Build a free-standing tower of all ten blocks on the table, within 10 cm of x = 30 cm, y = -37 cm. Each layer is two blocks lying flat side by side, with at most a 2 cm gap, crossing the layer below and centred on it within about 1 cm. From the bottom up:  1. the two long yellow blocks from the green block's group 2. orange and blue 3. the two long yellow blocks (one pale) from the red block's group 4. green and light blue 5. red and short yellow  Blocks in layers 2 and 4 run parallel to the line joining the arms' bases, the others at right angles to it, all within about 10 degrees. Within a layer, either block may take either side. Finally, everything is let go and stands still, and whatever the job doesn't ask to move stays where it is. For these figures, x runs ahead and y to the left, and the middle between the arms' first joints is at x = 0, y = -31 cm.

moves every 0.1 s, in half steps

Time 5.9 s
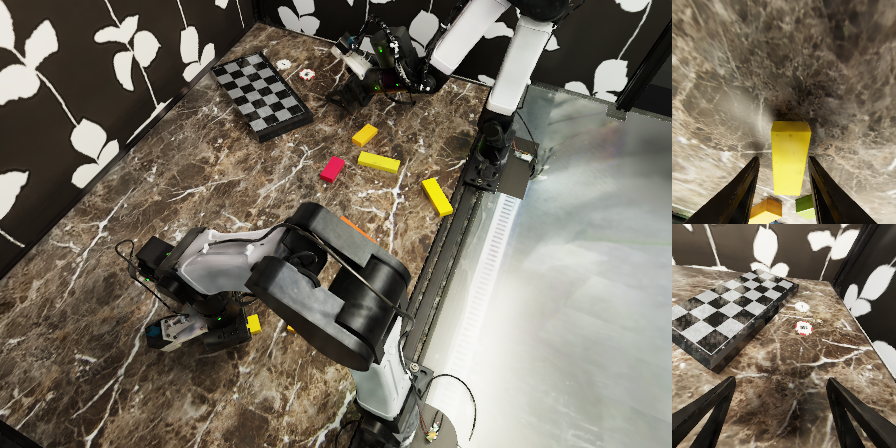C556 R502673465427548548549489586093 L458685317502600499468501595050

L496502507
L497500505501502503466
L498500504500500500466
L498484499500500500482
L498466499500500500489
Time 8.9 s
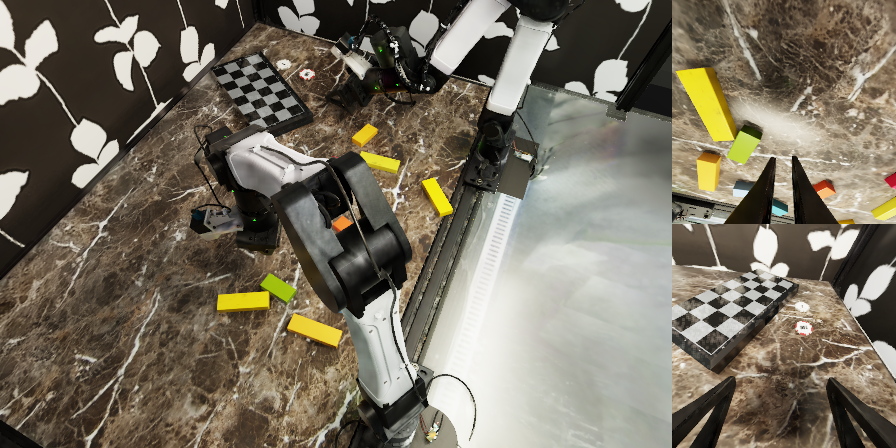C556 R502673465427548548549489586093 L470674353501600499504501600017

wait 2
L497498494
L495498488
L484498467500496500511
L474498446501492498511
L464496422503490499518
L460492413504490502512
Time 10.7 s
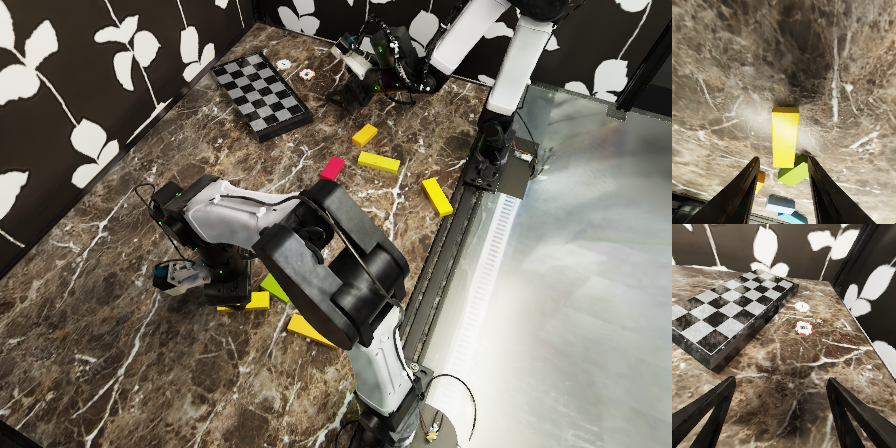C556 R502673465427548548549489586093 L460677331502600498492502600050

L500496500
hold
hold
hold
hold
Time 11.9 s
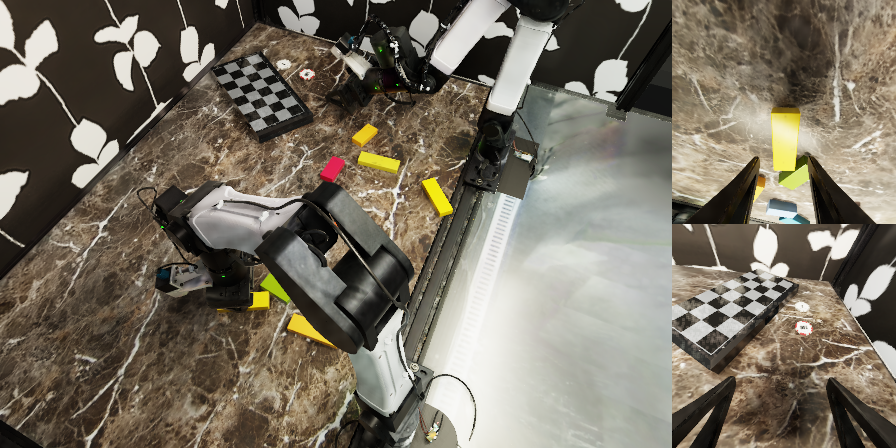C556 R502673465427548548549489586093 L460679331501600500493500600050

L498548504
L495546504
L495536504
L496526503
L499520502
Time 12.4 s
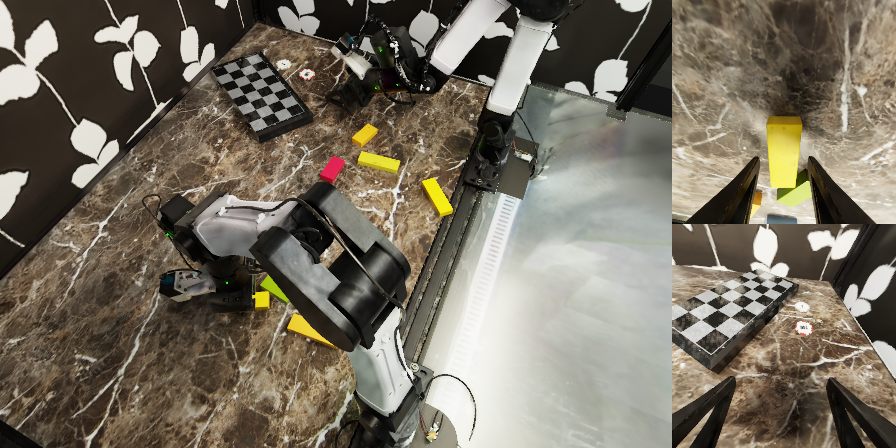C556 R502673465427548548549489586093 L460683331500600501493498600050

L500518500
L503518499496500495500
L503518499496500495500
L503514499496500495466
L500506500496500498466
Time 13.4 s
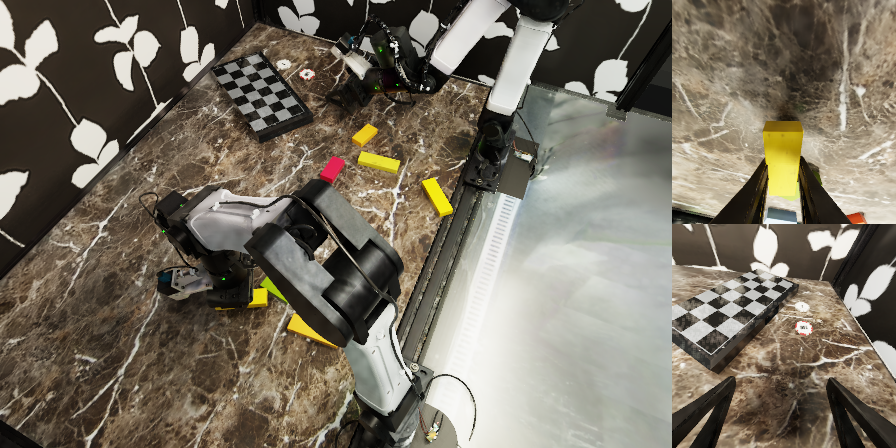C556 R502673465427548548549489586093 L459681332503600499493501600028

L515426535501508503490
L532442571501518503490
L545456599501522503490
L555474622500526500490
L560490631496528498490
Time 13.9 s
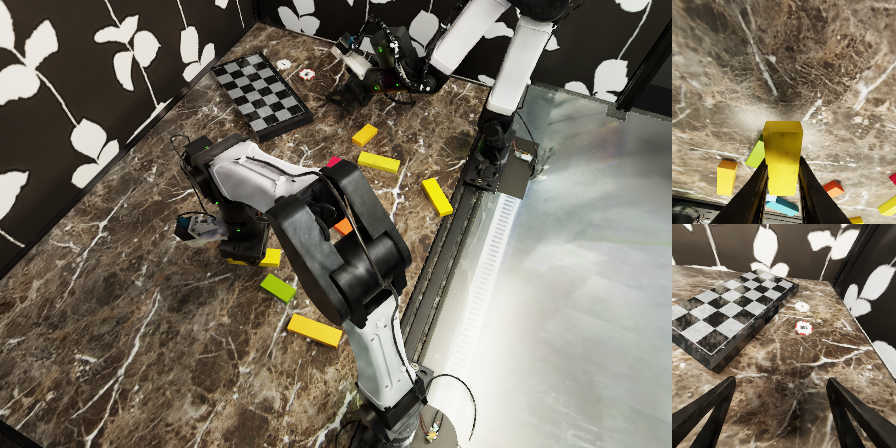C556 R502673465427548548549489586093 L466673351500600501510499599028

L560496631496528498490
L559494633496528498490
L557494632497526501490
L557500632497526501490
L554516612496524500490
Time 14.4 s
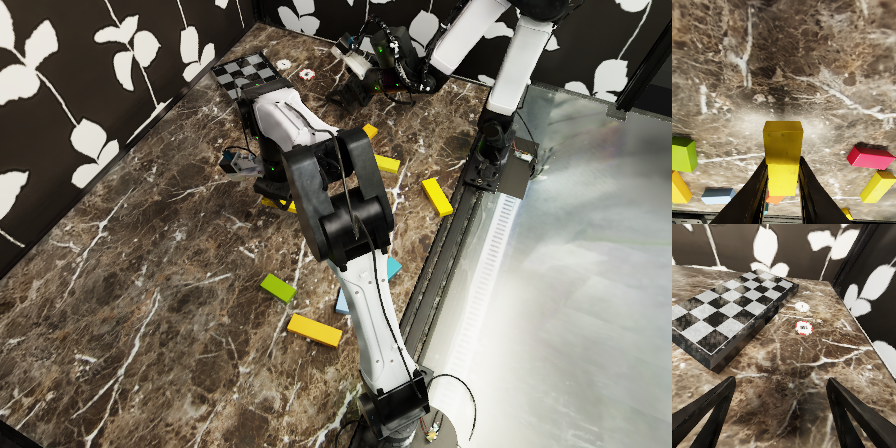C556 R502673465427548548549489586093 L477674379500600502531498595028

L549528596494522499490
L534526559492516498490
L522518534494510499490
L510504507494506499490
L503492499
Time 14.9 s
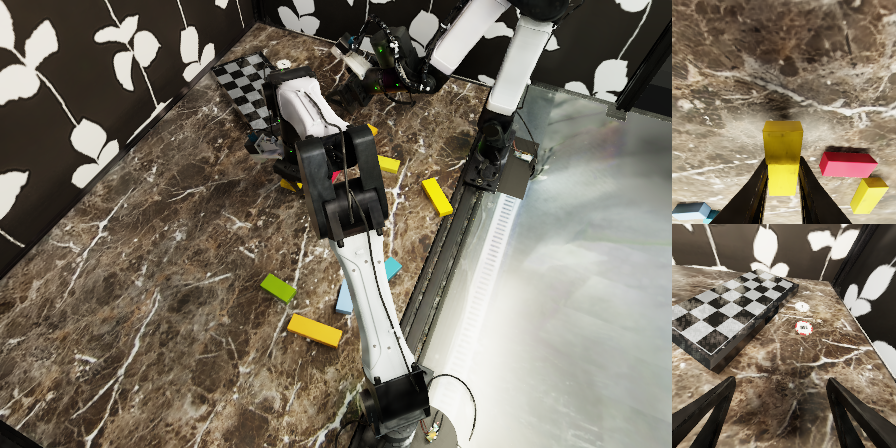C556 R502673465427548548549489586093 L484680393501600500541500591028

L501490498
L501494498
L502496496
L501496498
hold
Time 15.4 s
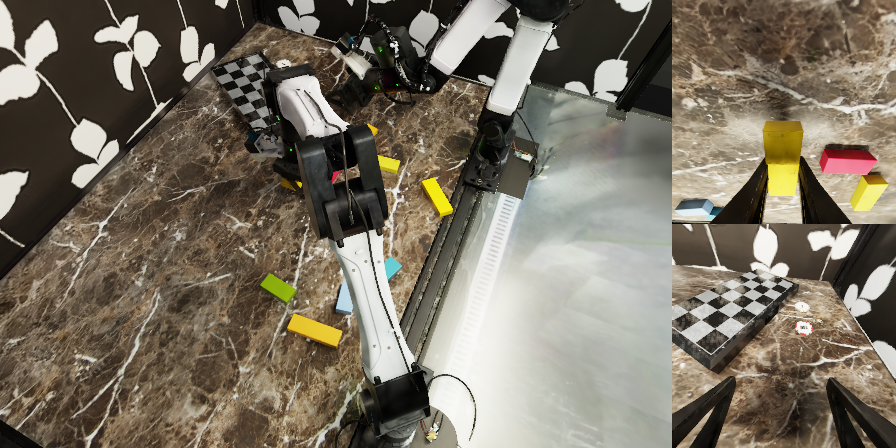C556 R502673465427548548549489586093 L484679393501600499542500591028

hold
hold
hold
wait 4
L503504504
L503510506
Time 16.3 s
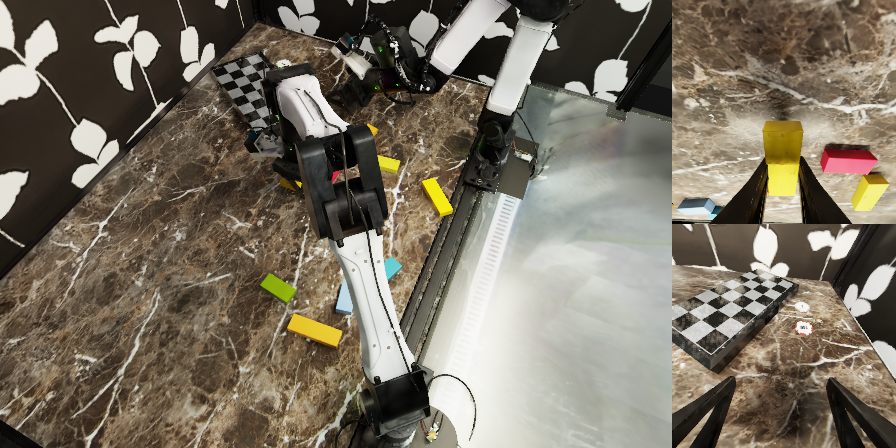C556 R502673465427548548549489586093 L484679393501600498542501591028

L504522509
L506530510
L505530512
L505528507
L505522503
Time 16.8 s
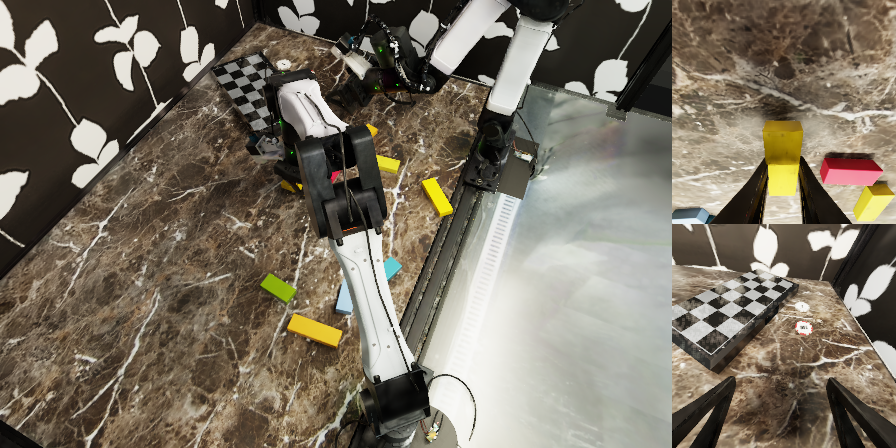C556 R502673465427548548549489586093 L484682394501600499542501591028

L504518500
L504514500
L505512498
L505512498
L505510498
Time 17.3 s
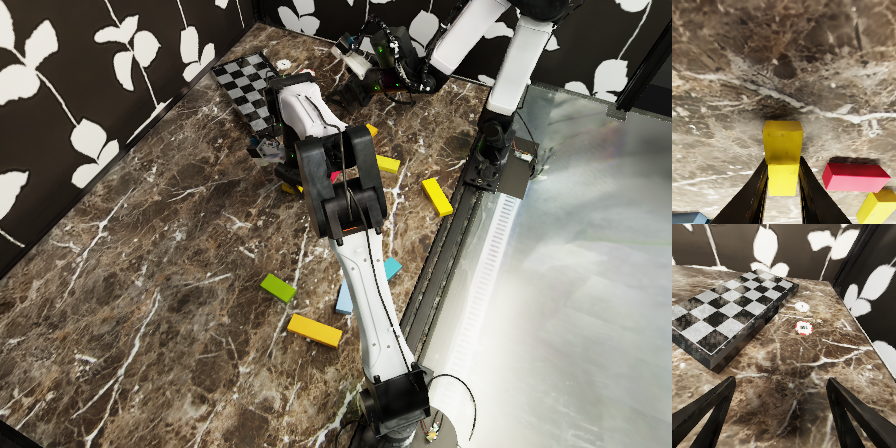C556 R502673465427548548549489586093 L484684394501600498543501590028

L504504502502498501514
L502502501502498501514
L500476500500498500511
L497446501
L497430501
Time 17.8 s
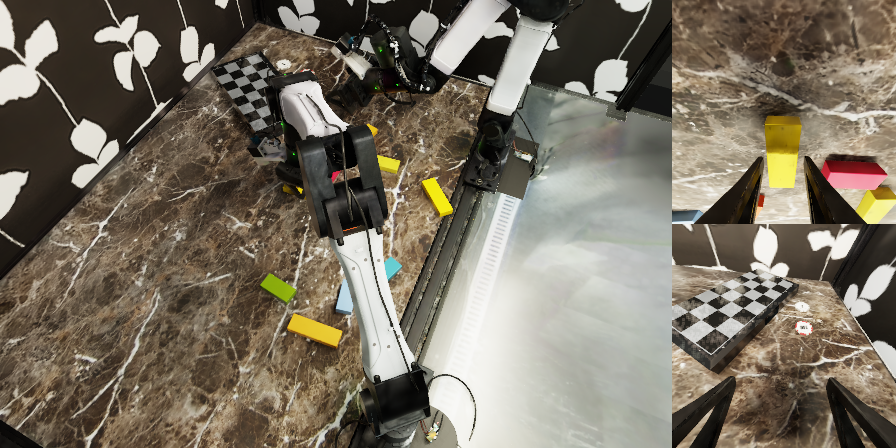C556 R502673465427548548549489586093 L485684394501600498542501591041

L499428497
L504440471
L506448449
L510460408496498498500
L509450385502496501500
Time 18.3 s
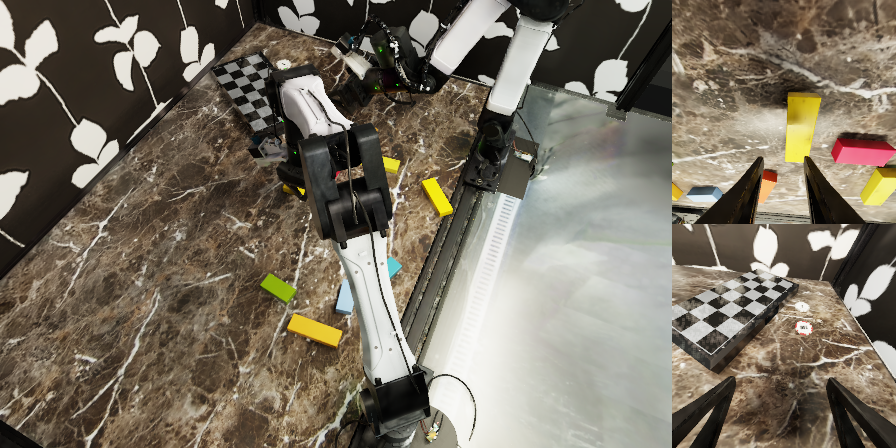C556 R502673465427548548549489586093 L488678385503600492542506591041

L504446373512496504507
L495450382519496508507
L494464379519496508506
L496474378515498506500
L497480376513500505500
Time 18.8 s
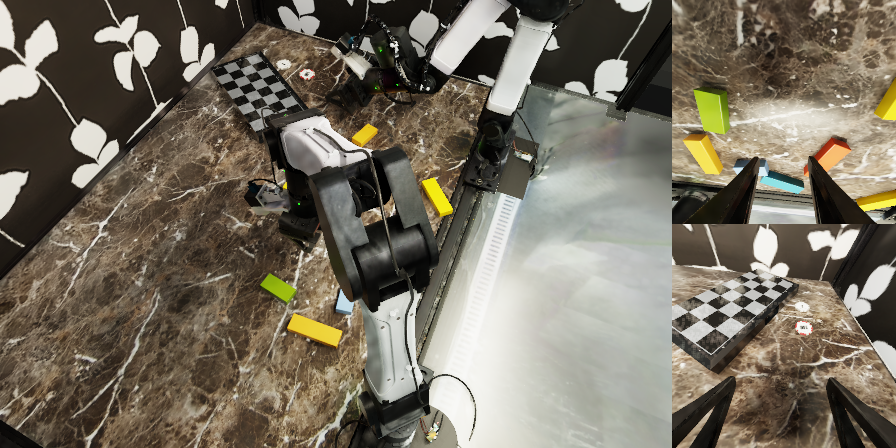C556 R502673465427548548549489586093 L490673354503600494537505593050

L498480375513500505500
L500488371511502506500
L503498370511502506500
L504510382509504505500
L503518391507504504500
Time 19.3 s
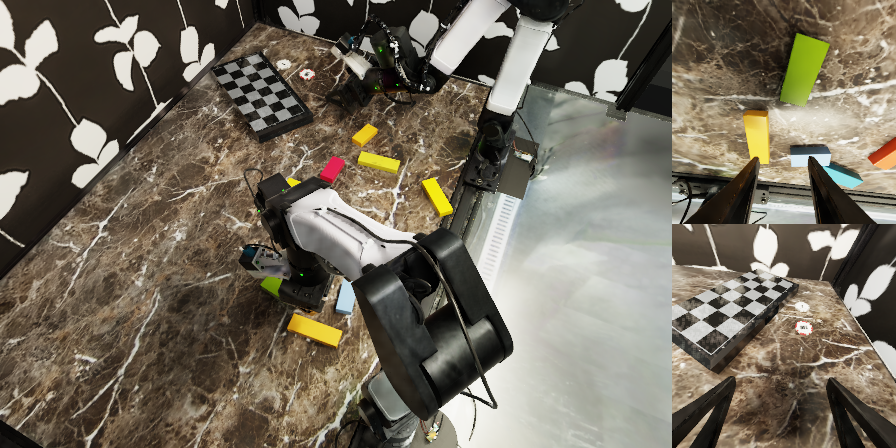C556 R502673465427548548549489586093 L492675326503600497533502595050

L499516429507506504500
L496510457507508504500
L493500487507510504500
L494496499507508504500
L496494503505506503500
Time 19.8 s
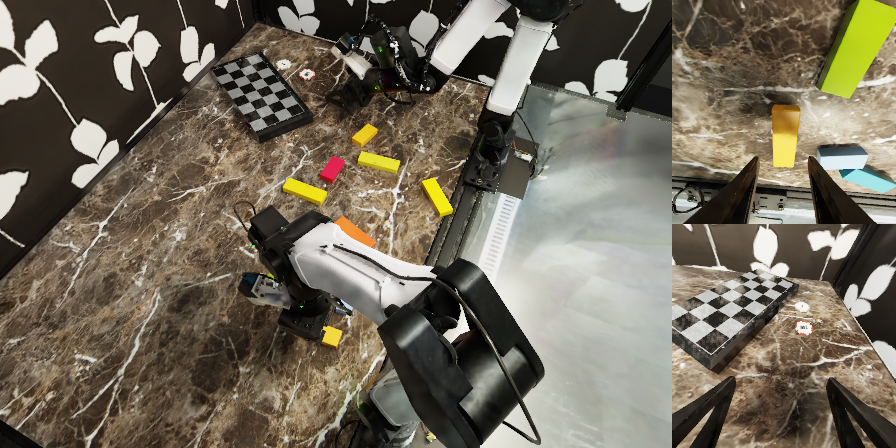C556 R502673465427548548549489586093 L492677318502600497534502594050

L496492503505504503500
L497492501505504503500
L497492501505502503500
L498494499
hold
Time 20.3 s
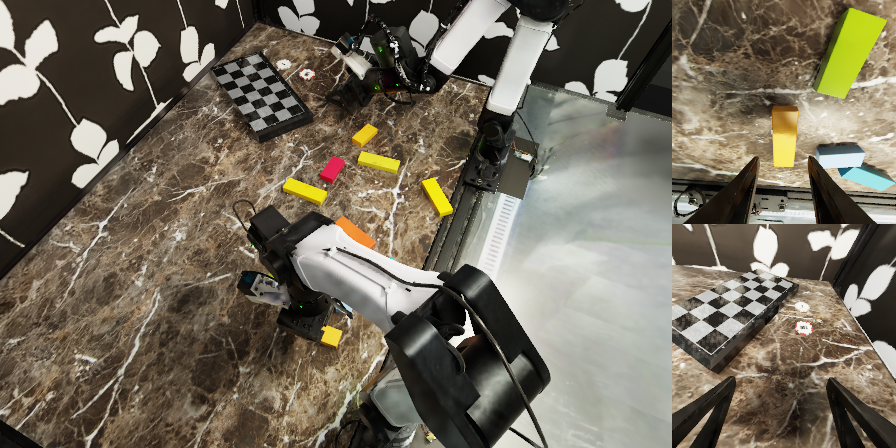C556 R502673465427548548549489586093 L492676318501600499535500594050

hold
hold
hold
L501510503
L503518504
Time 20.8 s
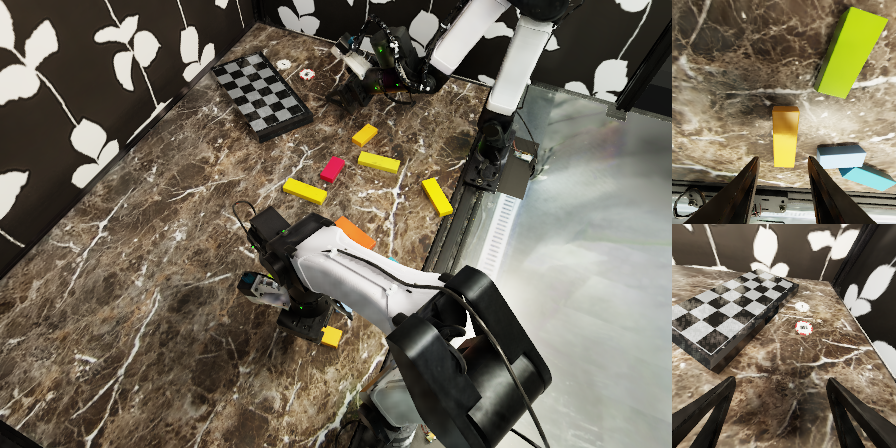C556 R502673465427548548549489586093 L492677318501600500535500594050

L503534504500502500500
L500546504
L499546506
L496540507
L494522511
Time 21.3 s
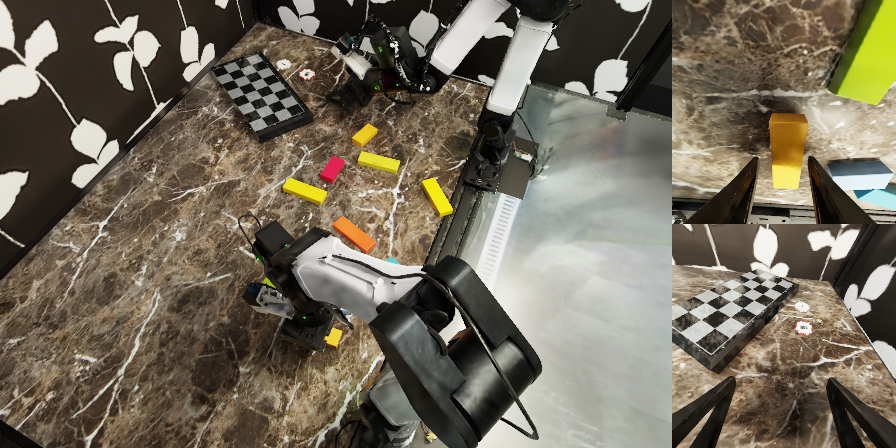C556 R502673465427548548549489586093 L493684317501600499536500593050

L494512511
L496506507
L500504504
L502504501
L502504501
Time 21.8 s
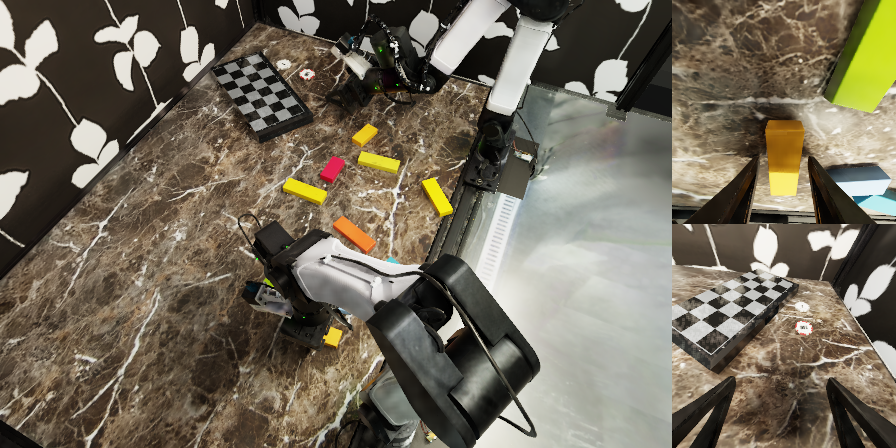C556 R502673465427548548549489586093 L492685318500600500536500593050

L502504501498500499466
L502502501498500499466
L500482500500500500482
L500466500498500499489
L500446500498500499489
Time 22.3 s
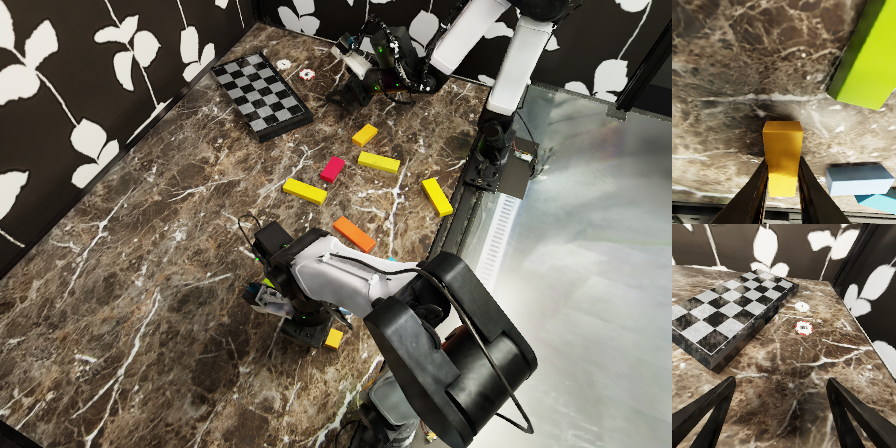C556 R502673465427548548549489586093 L492684317502600499536501593028

L497432505502500501489
L495432522
L497438537
L491456572498500499490
L485474601496500498490
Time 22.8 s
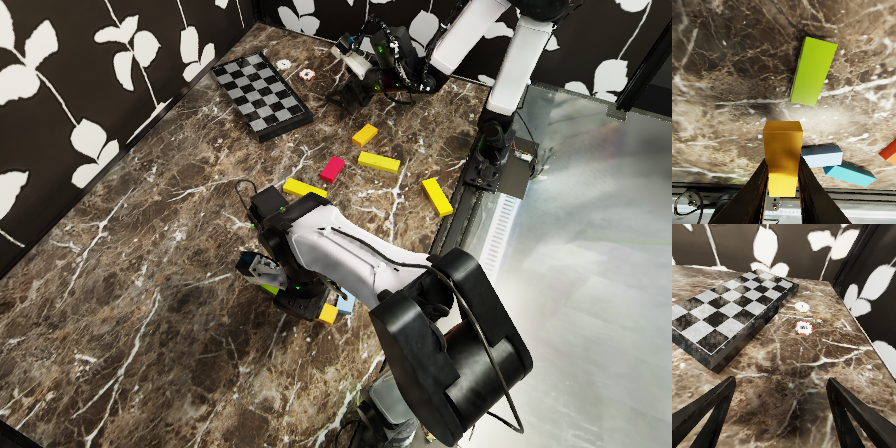C556 R502673465427548548549489586093 L490674327500600500539500592028

L478488627
L472490639500496500490
L467488648502494501490
L469488649504494502490
L473494646502496501490
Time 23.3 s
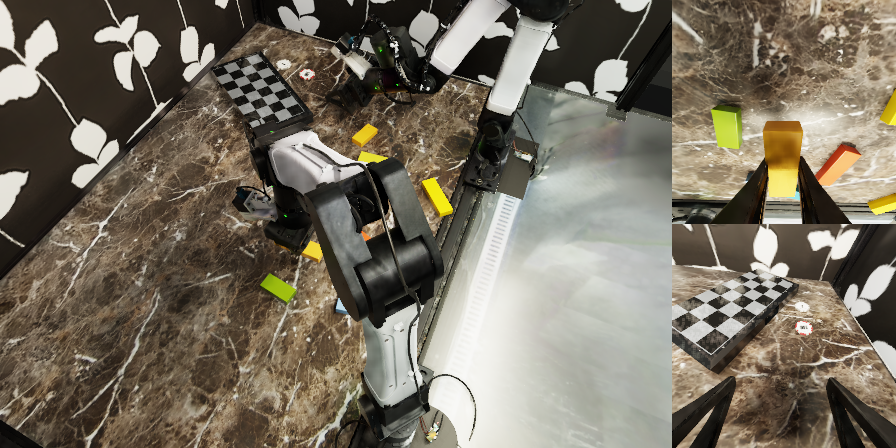C556 R502673465427548548549489586093 L484674357500600500542500591028

L475500641
L478512624496498498490
L482524608
L491522568495496497490
L497518539495496497490
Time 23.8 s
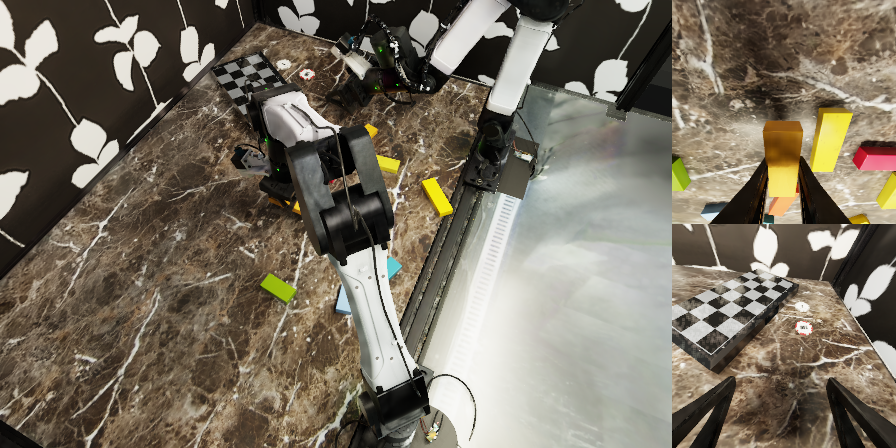C556 R502673465427548548549489586093 L479679382500600501544499590028

L503504511495496497490
L501496503
L503494499
L503494499
L502496501
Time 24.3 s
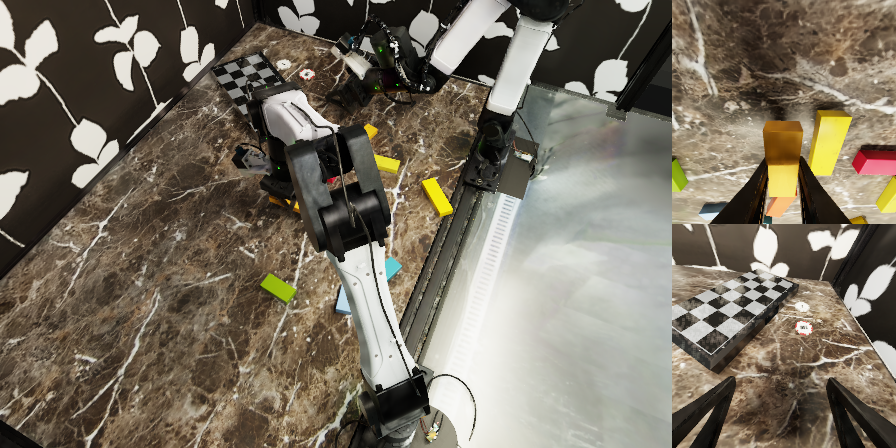C556 R502673465427548548549489586093 L479680383501600500543500590028

L502496501
hold
hold
hold
hold
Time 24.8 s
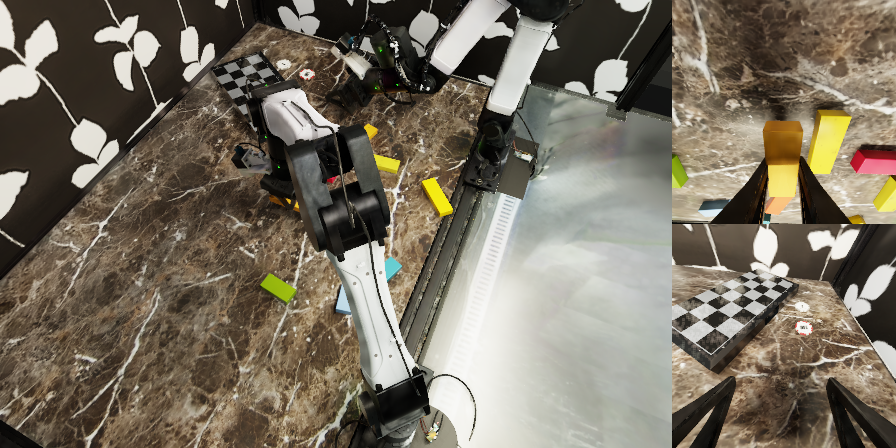C556 R502673465427548548549489586093 L479679383501600499542501591028

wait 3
L502504505
L504512509
L504524509500502500490
L503532511
L500532509
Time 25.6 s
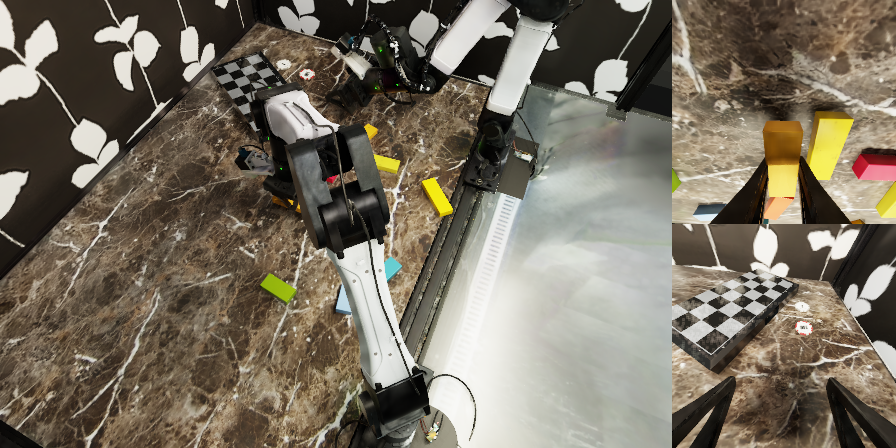C556 R502673465427548548549489586093 L480682384501600498542501591028

L499530506
L499522502
L501518498
L502514496
L503514495
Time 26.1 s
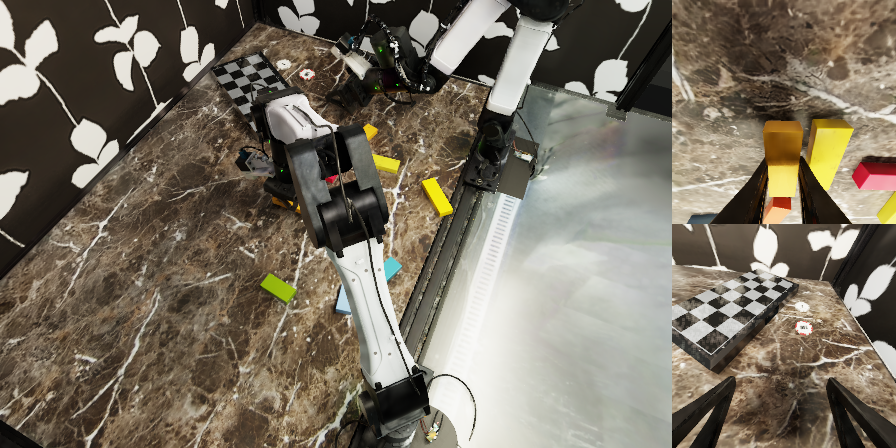C556 R502673465427548548549489586093 L480684385501600499543500591028

L503512495
L501506498
L500502500500500500514
L500498500500500500509
L501478498500500500506
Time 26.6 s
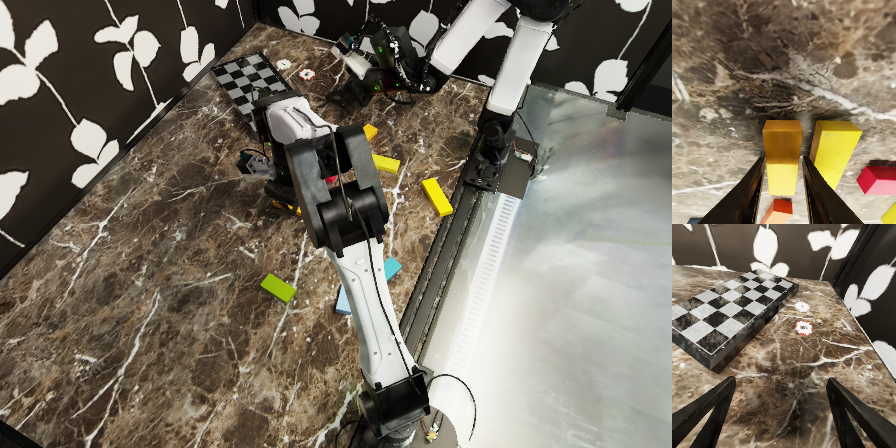C556 R502673465427548548549489586093 L480685385501600499543500591038

L501456498
L501440498
L499426502
L514426494502506501500
L529430484500510500500
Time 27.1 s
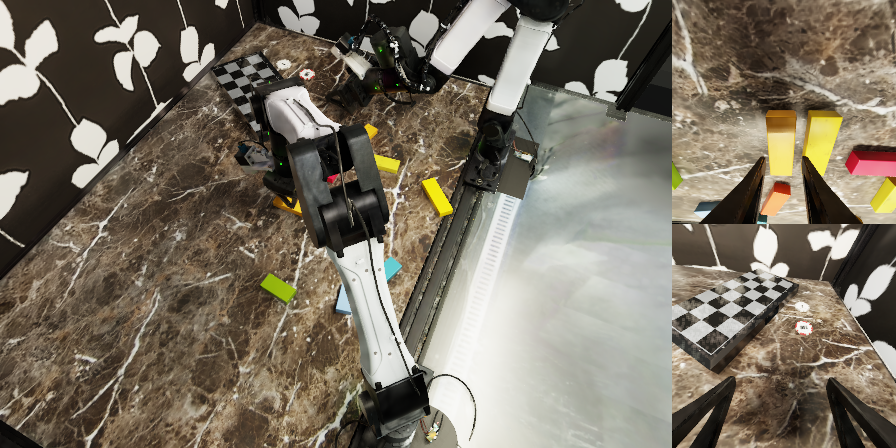C556 R502673465427548548549489586093 L481680385501600498543501590037

L560440468500520500509
L581444459504526502509
L599454450505534503513
L603462459510538503508
L590480471512536504509
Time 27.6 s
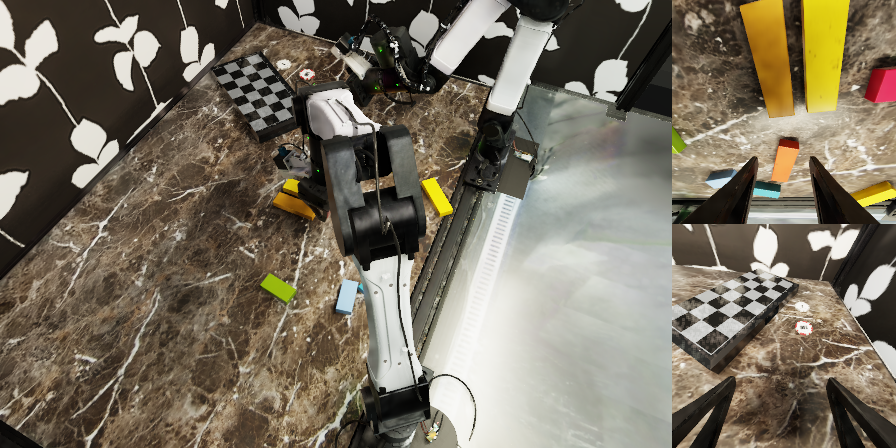C556 R502673465427548548549489586093 L500676375502600493559504581054

L578494476512532502505
L549498488512522502500
L529496497512516502500
L509486509514510503500
L498478512514506503500
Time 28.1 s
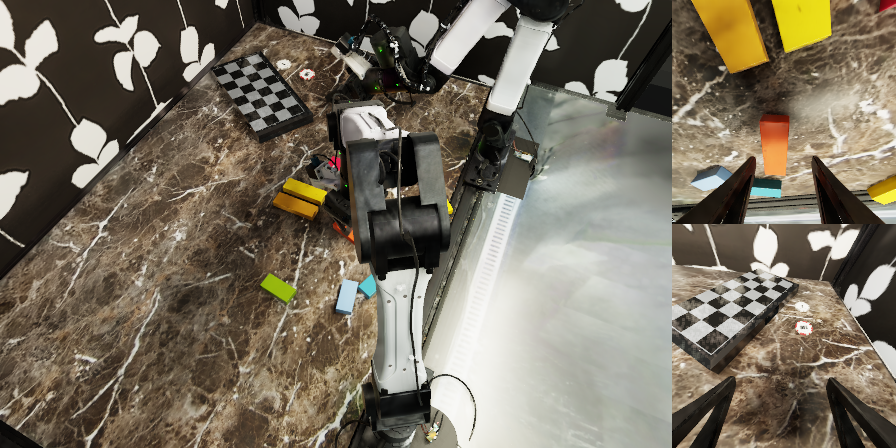C556 R502673465427548548549489586093 L510680370502600494568503573057

L494472511512504502500
L493470510510502503500
L494472506510502503500
L494472506508502502500
L495474504508502502500
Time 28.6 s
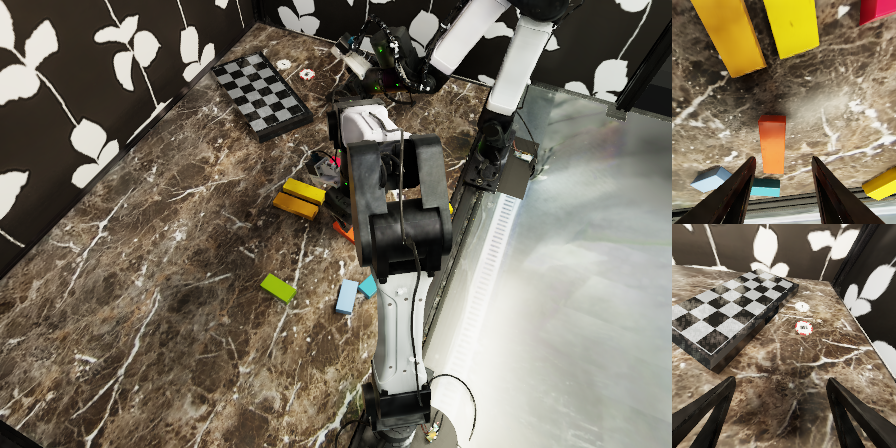C556 R502673465427548548549489586093 L510678372501600497569501573057

L496484503
L497494501
hold
hold
hold
L498510487499500502492
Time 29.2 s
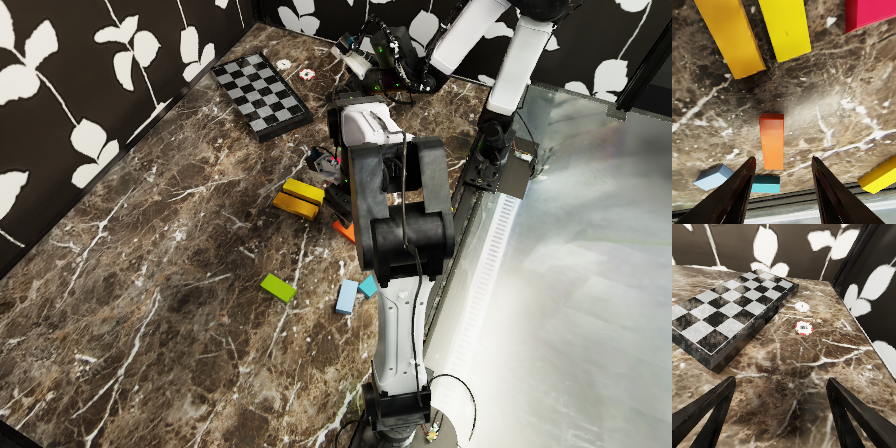C556 R502673465427548548549489586093 L510676372501600499569500572056

L496520478499500502492
L497538471
L496548478
L493544492
L491536504
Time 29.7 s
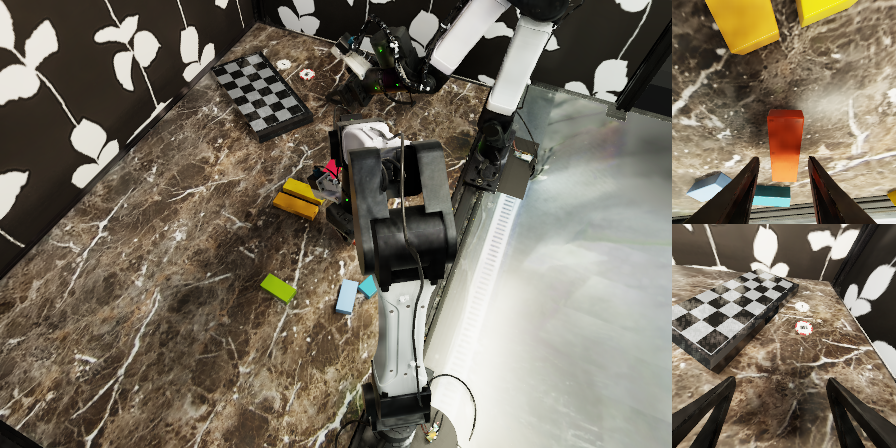C556 R502673465427548548549489586093 L511683366501600496570502571050

L492520511506500501500
L493514510
L495512504
L496512500
L496512498
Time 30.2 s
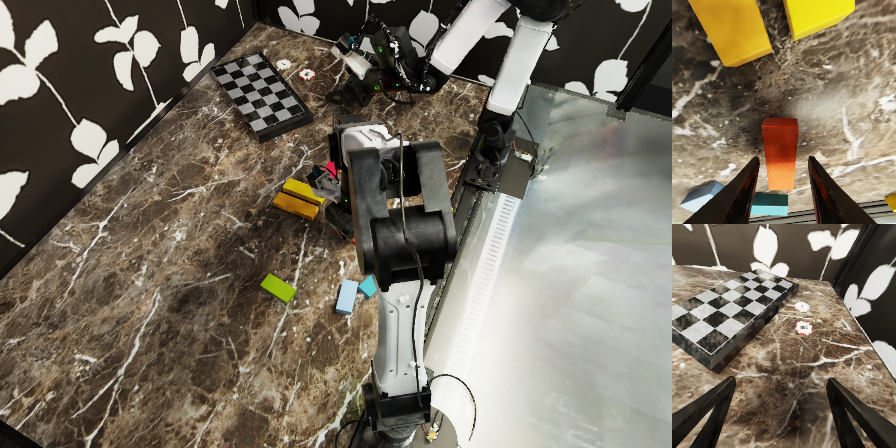C556 R502673465427548548549489586093 L510684368500600500570500571050

L497512496
L497510496498498499466
L498508495498498499466
L499488497498498499483
L499470497498500499489
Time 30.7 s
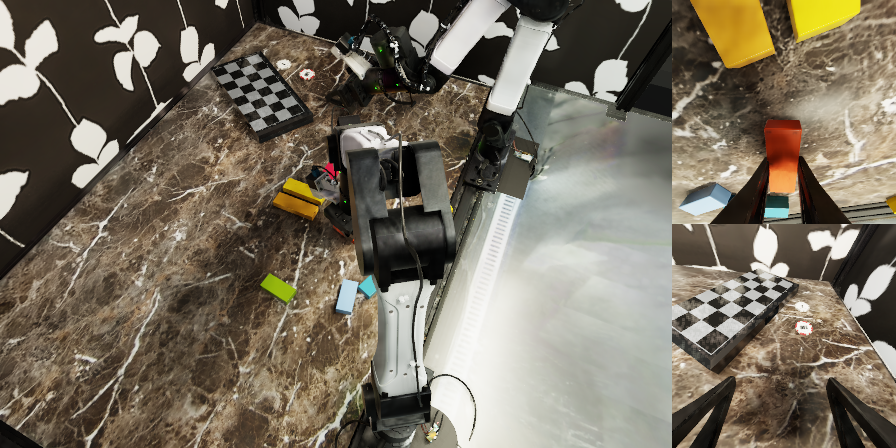C556 R502673465427548548549489586093 L510684367500600499570500571028

L499452497498500499489
L499434502500500500489
L488426514502514501490
L478424520502526501490
L454440535503552499490
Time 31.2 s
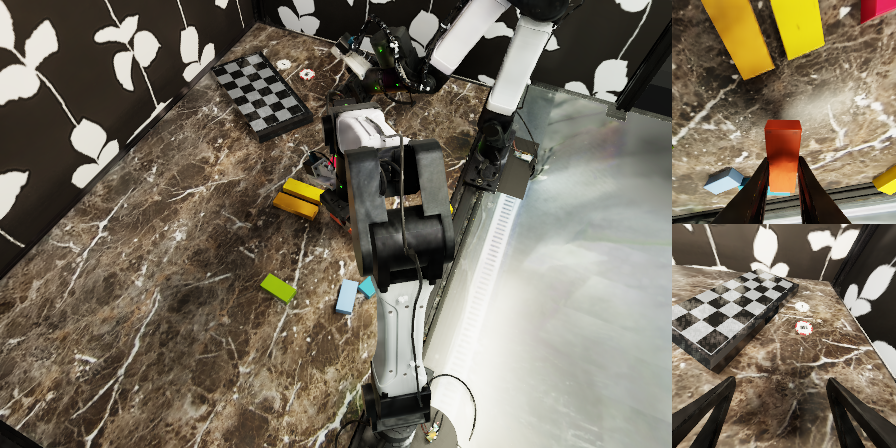C556 R502673465427548548549489586093 L507676370500600500575500567028

L438460544500576500490
L424486550496598500490
L421500556493612501490
L420500557494620499490
L421496560496626500490
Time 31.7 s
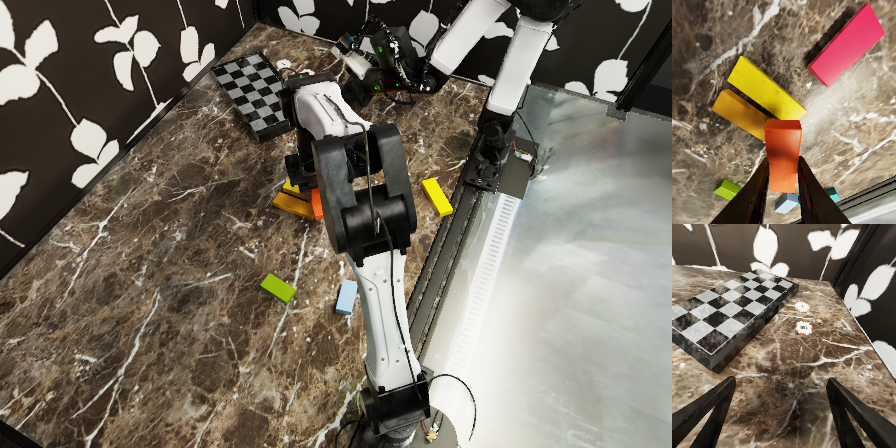C556 R502673465427548548549489586093 L490674383499600500599500517028

L429500553496618498490
L440508545494610499490
L465512524493584496490
L483512511493562496490
L499504497494538494490
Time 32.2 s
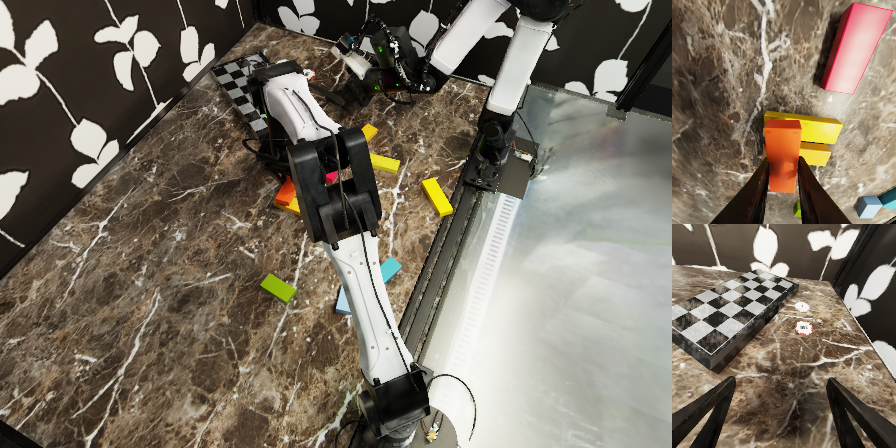C556 R502673465427548548549489586093 L478677391498600499594501465028

L504496500497522496490
L506494501499512497490
L505496503499506497490
L505496503
L505496503
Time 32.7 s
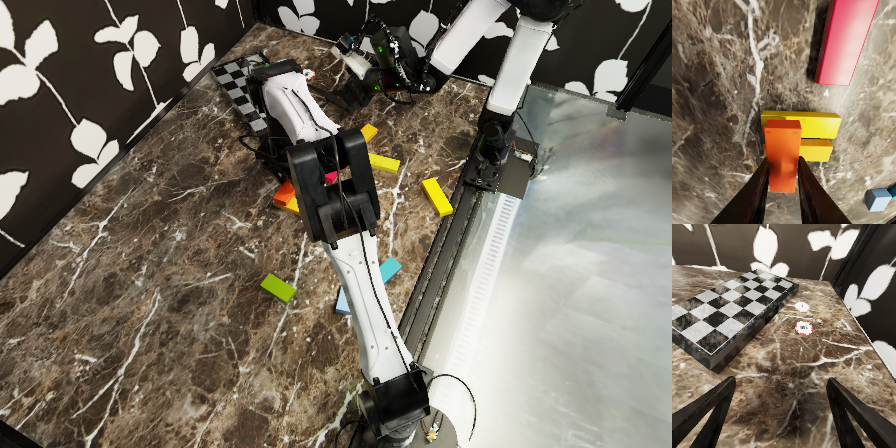C556 R502673465427548548549489586093 L478676391499600498591501458028

L505498503
L506500501
L505500503
L505500503
L505500503
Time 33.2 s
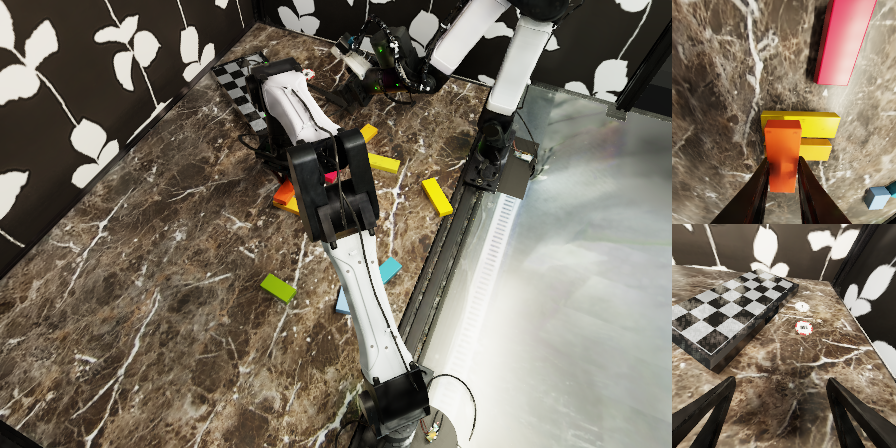C556 R502673465427548548549489586093 L478676391499600498591500458028

L504500502
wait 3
L499504502
L496510503
L495518504
L494528503
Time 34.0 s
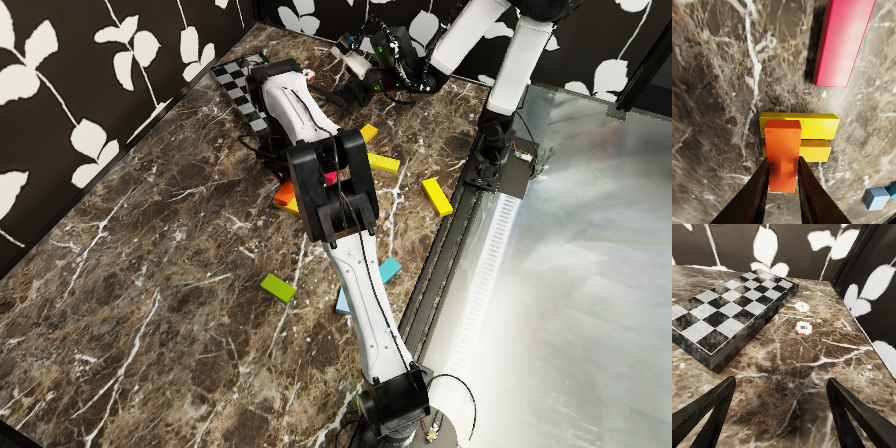C556 R502673465427548548549489586093 L478677392500600498591499458028

L495528504
L496528503
L497522501
L497518501
L498514499
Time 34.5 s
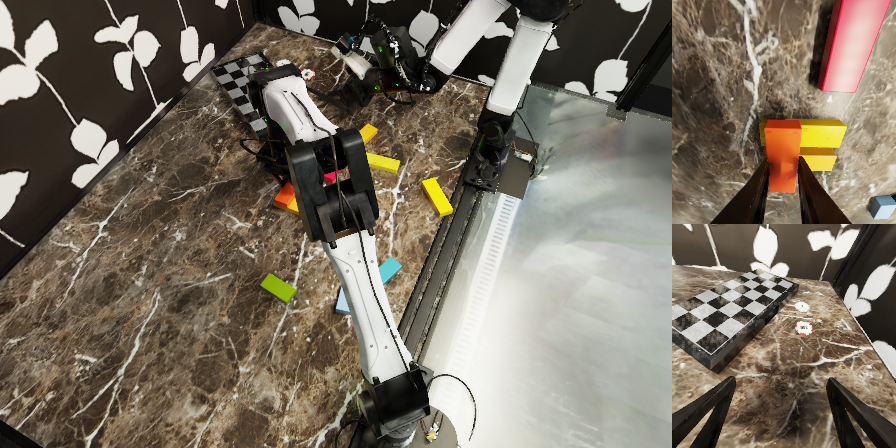C556 R502673465427548548549489586093 L478679392500600498591500458028

L498512499
L499512497
L499512497
L499510497500500500514
L498504499500500500514
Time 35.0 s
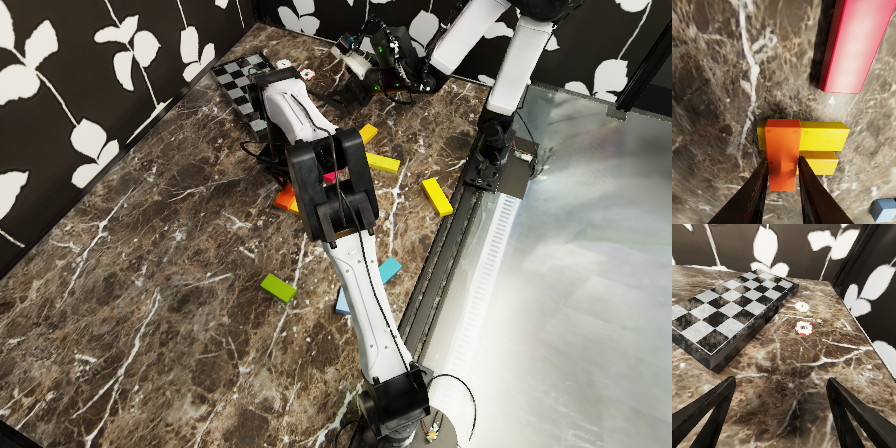C556 R502673465427548548549489586093 L478681392500600498591499458035

L497478501502500501511
L497450501
L497434501
L498428499
L515442476496504498500
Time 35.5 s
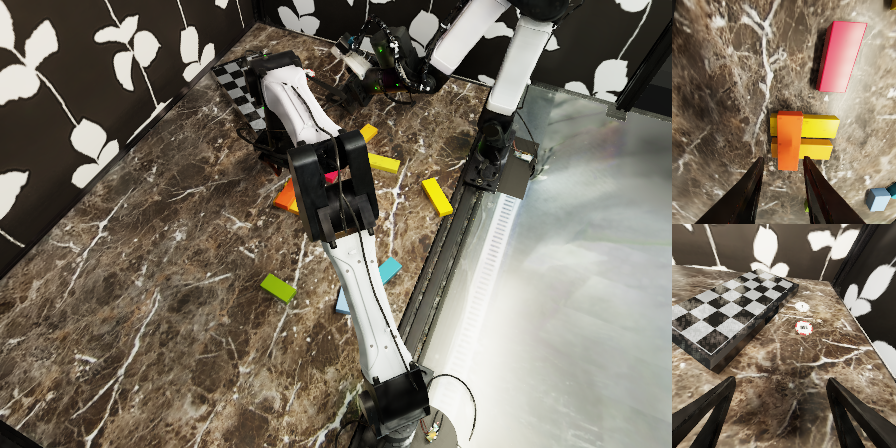C556 R502673465427548548549489586093 L477672394498600502591502458041

L530456457493506496500
L558470424493514496500
L577454410500518500500
L592442406512524504507
L596442422521528507507
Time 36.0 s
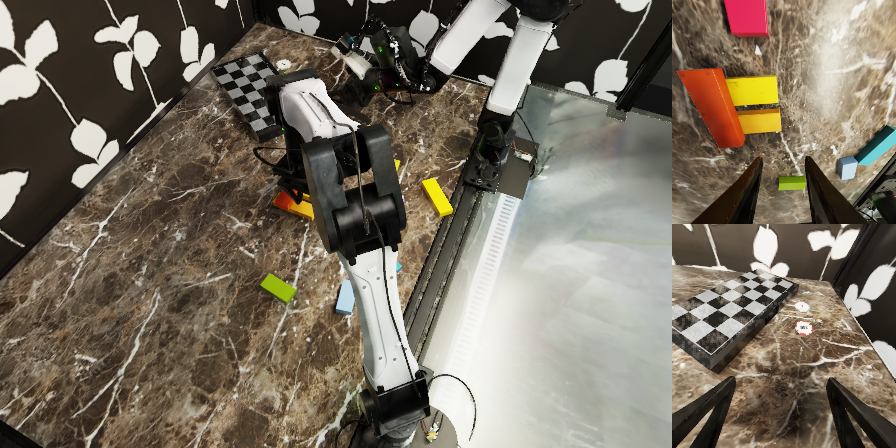C556 R502673465427548548549489586093 L488672376503599490587492452044

L596458422521528507506
L593472418518526505500
L592488415516526504500
L591498413514526503500
L585518420512522502500
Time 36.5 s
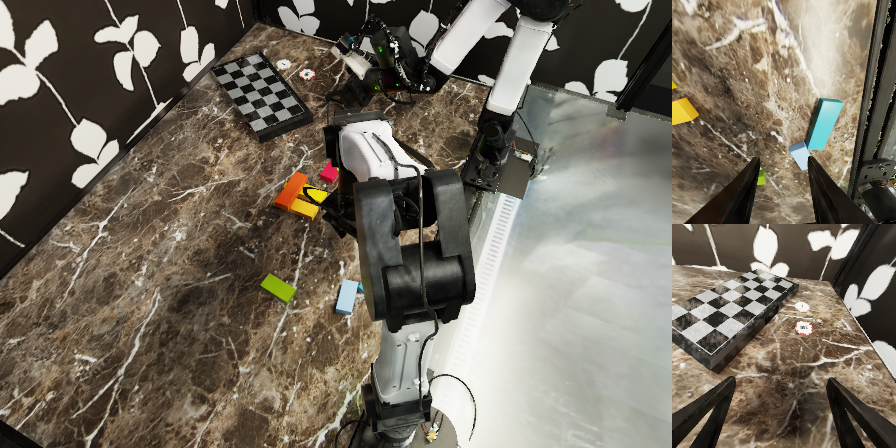C556 R502673465427548548549489586093 L511671352501600494575495434049

L576534429512520502500
L552534457512512502500
L534524479512504502500
L514504507515498501500
L506492514513496500500
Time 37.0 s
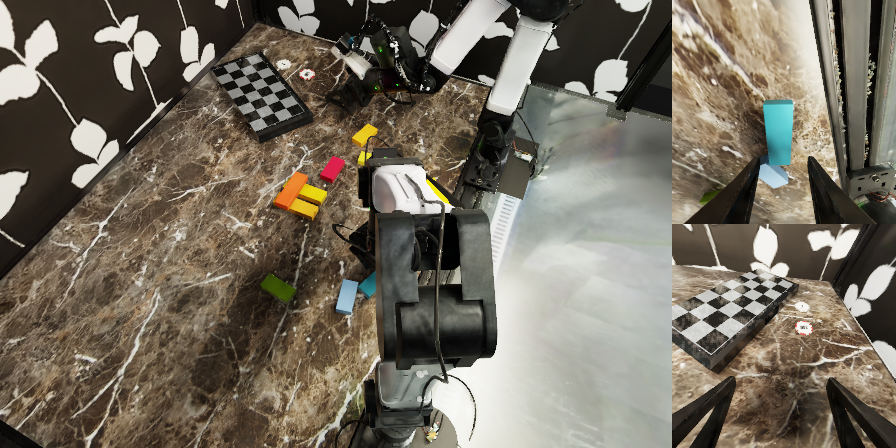C556 R502673465427548548549489586093 L520678342500600495569496427049

L501486514511496501500
L502486510508496502500
L501486507508496502500
L502484505508498502500
L502486505506498501500
